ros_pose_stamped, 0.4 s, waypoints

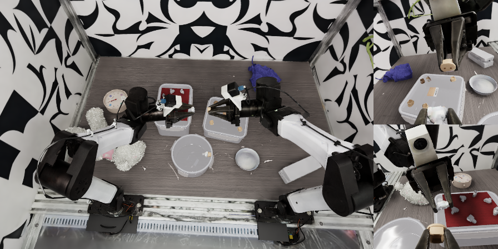R 286 -32 231, 4 98 -21, 100 -5 -5, 13. L 297 43 208, 19 -98 -10, -96 -17 -21, 20. Camera -99 29 843, 47 3 -88, 5 -100 -1
right_pose: {position: {x: 0.2864, y: -0.0318, z: 0.2309}, orientation: {x: -0.575, y: -0.523, z: -0.443, w: 0.446}}
right_gripper: {position: 0.0127}
left_pose: {position: {x: 0.2971, y: 0.0434, z: 0.2076}, orientation: {x: 0.518, y: -0.529, z: 0.561, w: 0.370}}
left_gripper: {position: 0.0201}

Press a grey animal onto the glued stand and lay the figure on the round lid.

right_pose: {position: {x: 0.2833, y: -0.0296, z: 0.2404}, orientation: {x: -0.554, y: -0.533, z: -0.454, w: 0.450}}
right_gripper: {position: 0.0000}
left_pose: {position: {x: 0.2837, y: 0.0235, z: 0.2291}, orientation: {x: 0.438, y: -0.544, z: 0.568, w: 0.435}}
left_gripper: {position: 0.0000}
